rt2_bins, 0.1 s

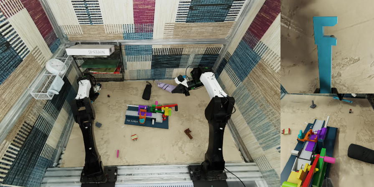R 432 -153 212, -5 89 -46, 100 7 2, 0. L 503 442 45, 9 15 -98, -41 -90 -18, 12. Camera -109 69 863, 63 0 -78, -2 -100 -1

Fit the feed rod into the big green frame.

0 128 128 128 129 128 128 255 133 129 145 132 117 129 255
